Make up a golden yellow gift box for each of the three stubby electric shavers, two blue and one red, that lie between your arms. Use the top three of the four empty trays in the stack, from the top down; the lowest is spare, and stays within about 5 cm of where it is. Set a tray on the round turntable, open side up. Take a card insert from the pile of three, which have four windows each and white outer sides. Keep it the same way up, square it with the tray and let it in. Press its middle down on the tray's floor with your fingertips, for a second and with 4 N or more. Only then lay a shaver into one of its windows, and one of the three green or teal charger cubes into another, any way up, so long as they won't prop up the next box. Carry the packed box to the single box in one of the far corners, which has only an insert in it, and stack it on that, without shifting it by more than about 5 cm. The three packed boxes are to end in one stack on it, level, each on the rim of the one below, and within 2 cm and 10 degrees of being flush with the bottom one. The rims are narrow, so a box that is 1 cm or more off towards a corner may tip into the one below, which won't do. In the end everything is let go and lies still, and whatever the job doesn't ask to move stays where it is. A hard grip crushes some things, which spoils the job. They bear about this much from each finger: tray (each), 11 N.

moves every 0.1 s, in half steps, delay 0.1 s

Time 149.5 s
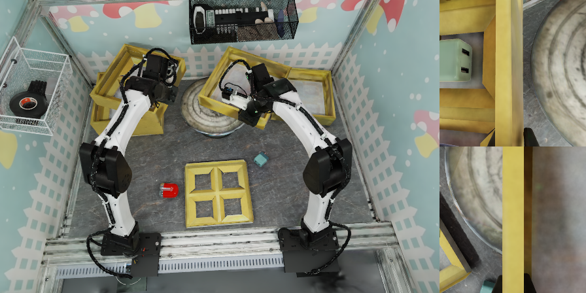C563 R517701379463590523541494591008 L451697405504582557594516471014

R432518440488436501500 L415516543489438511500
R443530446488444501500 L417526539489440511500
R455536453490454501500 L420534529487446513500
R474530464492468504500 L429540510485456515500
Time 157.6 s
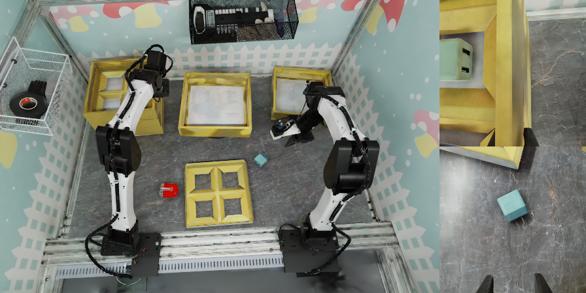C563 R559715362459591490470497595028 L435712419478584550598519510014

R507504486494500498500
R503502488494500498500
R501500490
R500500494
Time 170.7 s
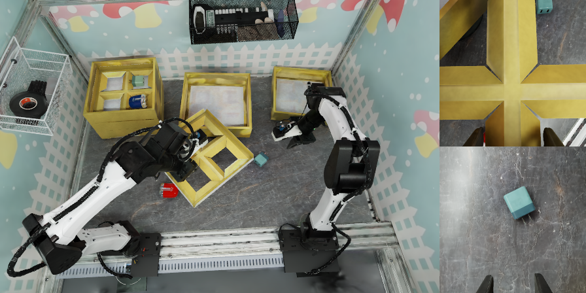C563 R560716361461591488470500595028 L477693334536587534567501426045

L509460591511460487500
L514456591513462487500
L518456597513460485500
L524454600515460485500
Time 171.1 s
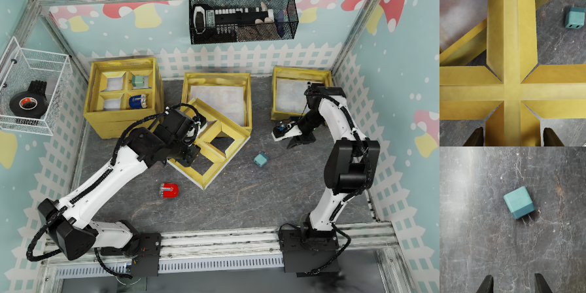C563 R560716361461591488470500595028 L477693345528588538579501439045

L526454600515460485500
L530454602517460485500
L530456602517458487500
L532456604517456487500
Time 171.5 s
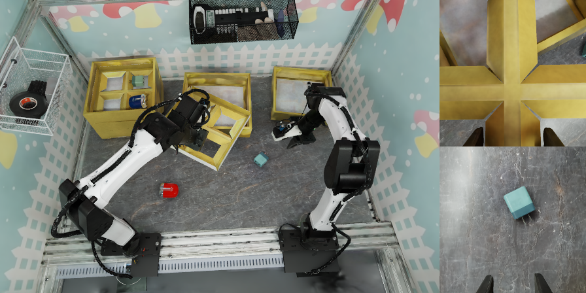C563 R560716361461591488470500595028 L482693358521588544589502454045

L532460602515456487500
L530466598513458489500
L526470594511458491500
L514472565508468493500
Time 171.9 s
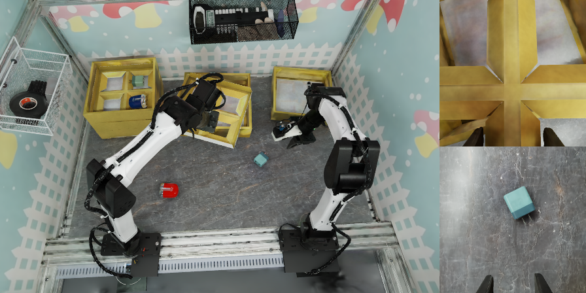C563 R560716361461591488470500595028 L490692375512585551597502474045

L510482563508468493500
L510488561506470494500
L516488571508470494500
L511492557506474494500
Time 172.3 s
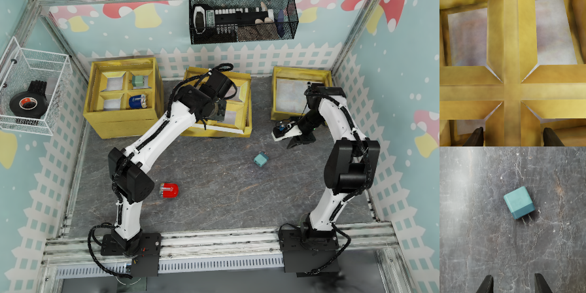C563 R560716361461591488470500595028 L494693384507585553599501485045

L498502536504480496500
L493502524504486496500
L495498524506490494500
L496498526508492494500
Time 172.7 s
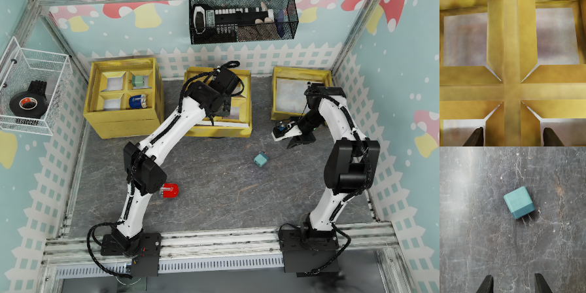C563 R560716361461591488470500595028 L496697388502585552600502493045

L498502528508494494500
L498504528508494494500
L498504528508494494500
L498504528508494494500
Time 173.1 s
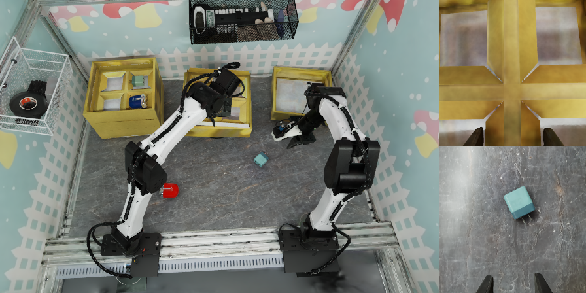C563 R560716361461591488470500595028 L496699389502585552600502494045

L498504528508494494500
L498502526508496494500
L497496524508496494500
L497490524508496494500
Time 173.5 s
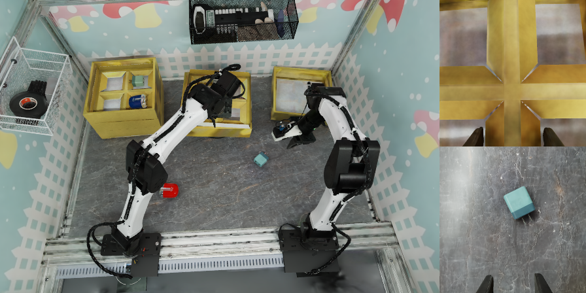C563 R560716361461591488470500595028 L497702390502585552600502494045

L497484522508496494500
L497484522508496494500
L495484522508496494500
L497484520508496494500
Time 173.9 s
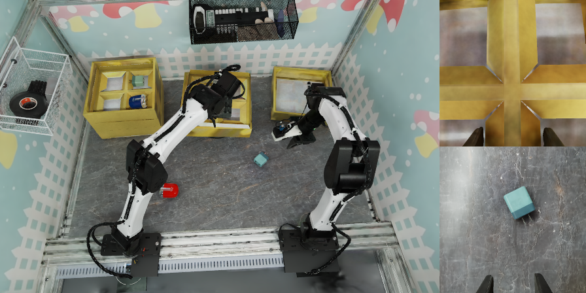C563 R560716361461591488470500595028 L496702391502585553600501495045

L497486514506498496500
L502488506
L502492500
L502492498
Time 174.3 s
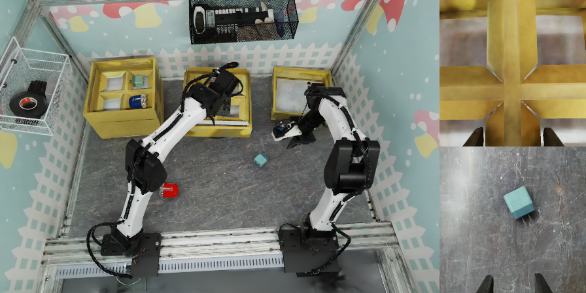C563 R560716361461591488470500595028 L496702393502584555600500496045

L502492498
L502494498
L502494498
L502494498
L502494498
L500494498
L500494498
hold
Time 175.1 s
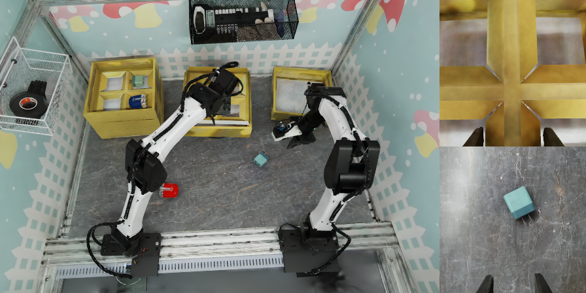C563 R560716361461591488470500595028 L496701393503583555600500496045

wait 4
R486510497500496500540 L498506502500498502500
R474520494500492500540 L496514504498496502500
R454538491502484498522 L496520504
R438548490504478496500 L498528502
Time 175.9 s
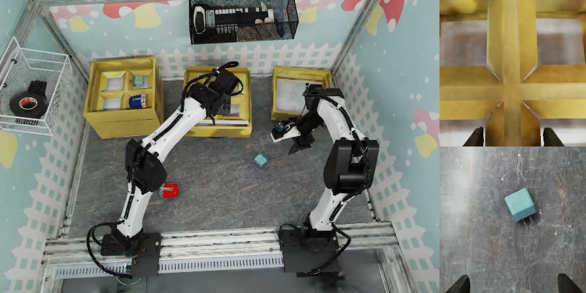C563 R559717360461591486468501595068 L496701393502583555600500496045

R448542495504482496500 L498530502
R455542507506482496500 L498534502
R461546518506482496500 L500532502
R473542514502486496500 L500526502
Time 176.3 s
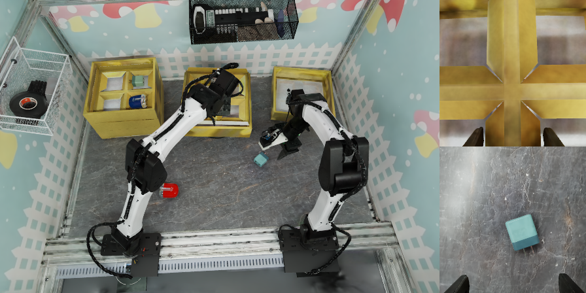C563 R549722358463591484458499591069 L496703393502584555600500497045

R481552513496488498500 L500524502
R491554513496490498500 L500524502
R497544512496492498500 L498526500
R498532508498492498500 L498526500
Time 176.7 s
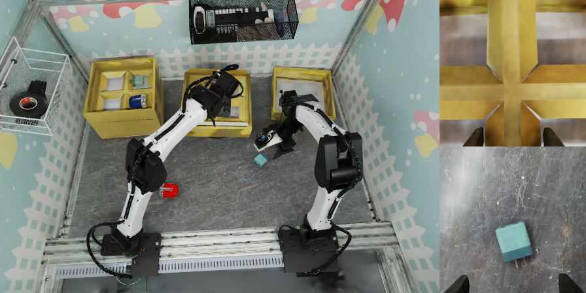C563 R546727360464591482454499589069 L496705393501584555600501497045

R500522504498492498500 L498528500
R500520504498494498500 L500524500
R500520502498494498500 L500524500
R500520502498494498500 L500522500
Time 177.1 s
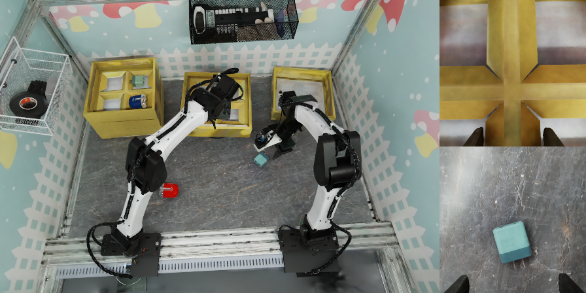C563 R546729360464591482453499588069 L496710393500584553600502497045

R500516502 L498518500
R500510502 L498514502
R500504502 L500508502
L500504500504498496500
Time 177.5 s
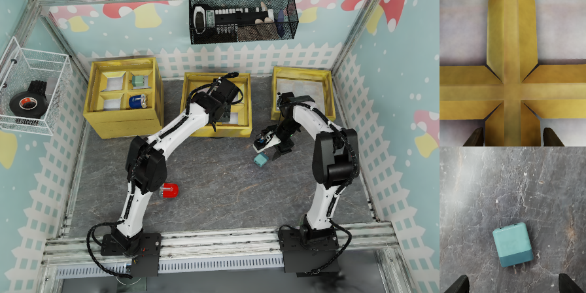C563 R546731360465591480451500587069 L496714393500585553600502497045

L500504500504498496500
L498506498
hold
L498496498
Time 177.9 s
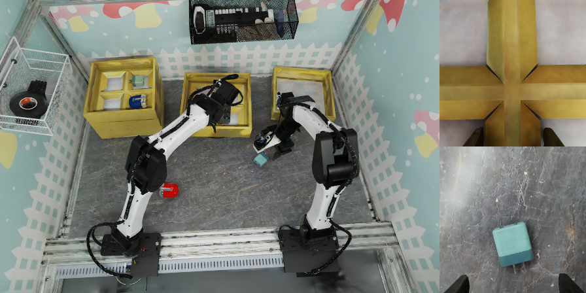C563 R546731360465592480451500587069 L496716393500585553600502497045

L496496498
L496496498
L496494498
L500494500
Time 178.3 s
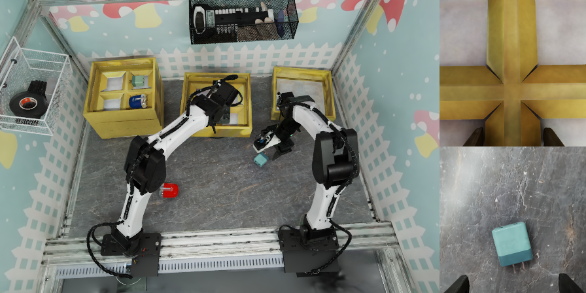C563 R546731360465592481451500587069 L495715393501584554600501497045

hold
hold
L498504500
L498504500
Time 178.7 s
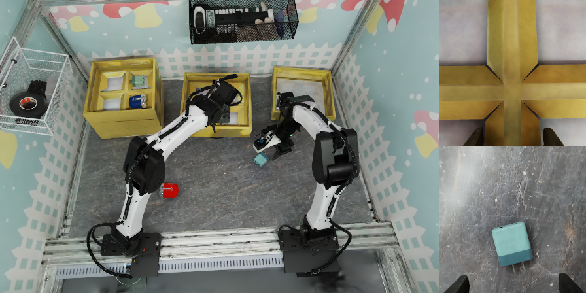C563 R546731360465592481451500587069 L495715393501584555600500498045

hold
hold
hold
R496516500 L500500500500500500517
R492534498500498500500 L500502500500500500517
